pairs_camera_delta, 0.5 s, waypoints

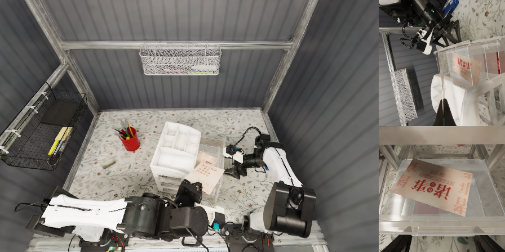R 157 172 789, -82 24 53, 19 -75 63, 74. L 31 193 570, 47 -27 84, -27 86 43, 0. Camera 886, -1 -63 -77

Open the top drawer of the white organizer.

R: position x=+14 y=+2 z=-6 rotation rx=+0.1 ry=+0.1 rz=-0.2 grip=+23 | L: position x=+0 y=+0 z=+0 rotation rx=-0.1 ry=+0.0 rz=+0.1 grip=-1
